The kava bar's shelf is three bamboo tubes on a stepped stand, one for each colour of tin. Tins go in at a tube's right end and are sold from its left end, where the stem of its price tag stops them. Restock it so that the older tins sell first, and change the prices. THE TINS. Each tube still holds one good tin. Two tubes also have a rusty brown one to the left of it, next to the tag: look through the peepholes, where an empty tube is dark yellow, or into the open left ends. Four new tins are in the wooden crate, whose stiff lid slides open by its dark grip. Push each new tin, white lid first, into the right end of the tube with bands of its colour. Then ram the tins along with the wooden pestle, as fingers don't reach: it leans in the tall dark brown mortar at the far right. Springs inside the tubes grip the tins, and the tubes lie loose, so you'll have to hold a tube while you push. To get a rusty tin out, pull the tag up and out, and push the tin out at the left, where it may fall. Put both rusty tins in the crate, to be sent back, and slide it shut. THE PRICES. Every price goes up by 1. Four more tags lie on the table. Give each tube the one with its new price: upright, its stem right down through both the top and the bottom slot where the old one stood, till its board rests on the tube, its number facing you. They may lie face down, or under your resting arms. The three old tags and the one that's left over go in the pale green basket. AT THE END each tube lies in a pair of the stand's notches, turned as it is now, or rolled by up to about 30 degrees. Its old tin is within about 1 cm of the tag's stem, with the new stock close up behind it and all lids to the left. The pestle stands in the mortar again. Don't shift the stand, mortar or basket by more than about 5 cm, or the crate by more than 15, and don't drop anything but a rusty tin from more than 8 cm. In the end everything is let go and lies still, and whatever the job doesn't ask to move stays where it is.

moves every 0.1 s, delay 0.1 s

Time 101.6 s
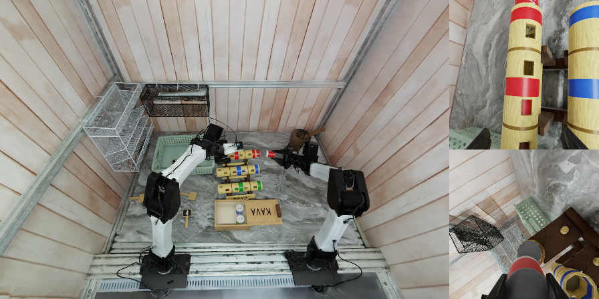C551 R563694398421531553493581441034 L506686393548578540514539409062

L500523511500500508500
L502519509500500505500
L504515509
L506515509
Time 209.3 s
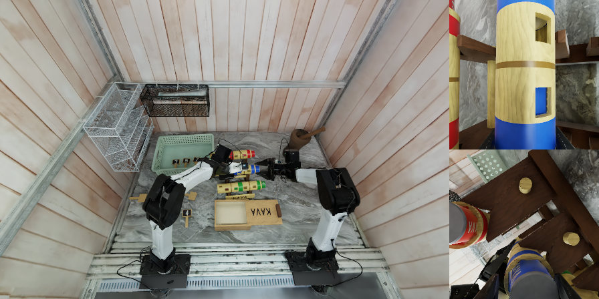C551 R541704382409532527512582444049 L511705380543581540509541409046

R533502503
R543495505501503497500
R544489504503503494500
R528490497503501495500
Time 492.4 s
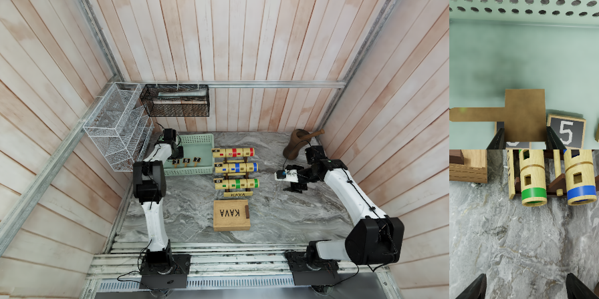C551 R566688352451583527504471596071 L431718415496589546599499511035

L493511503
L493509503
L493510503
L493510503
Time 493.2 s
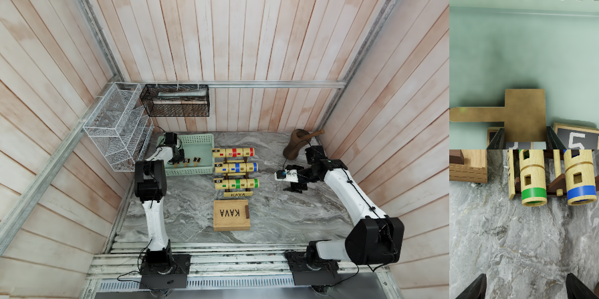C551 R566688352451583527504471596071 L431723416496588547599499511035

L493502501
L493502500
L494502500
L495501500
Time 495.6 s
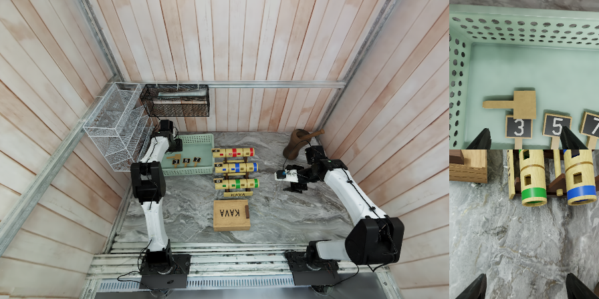C551 R566688352451583527504471596071 L429705418495588546599499512062

L500477495
L500476497
L500476499503501500500
L500478501504501500500
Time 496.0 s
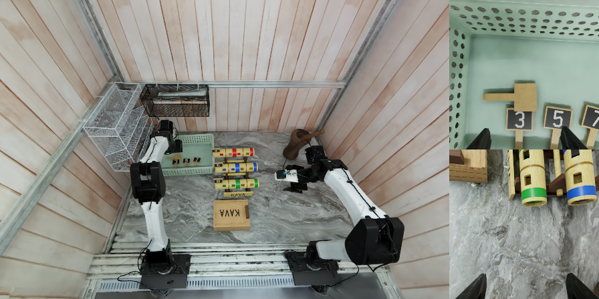C551 R566688352451583527504471596071 L429704416495589544599500512062

L500486502
L501496500
L501504500
L501506500
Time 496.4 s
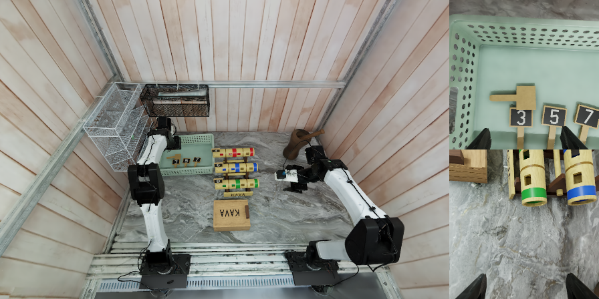C551 R566688352451583527504471596071 L429698416495588548599500511062

L501506500
L501506500
L501506500
L501506500
L501506500
L500505500
L500505500
L501505500
L500505500
L500505500
L500505500
L500504500
L500504500
L500504501
L500503501
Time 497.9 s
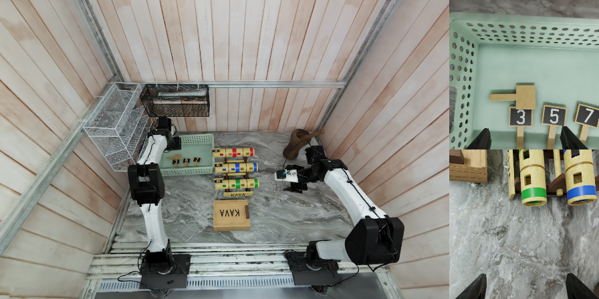C551 R566688352451583527504471596071 L429698416495588548599499511062

hold
hold
hold
hold
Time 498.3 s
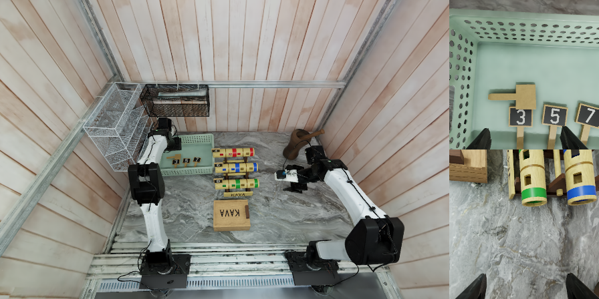C551 R566688352451583527504471596071 L429699416495588547599499511062

done
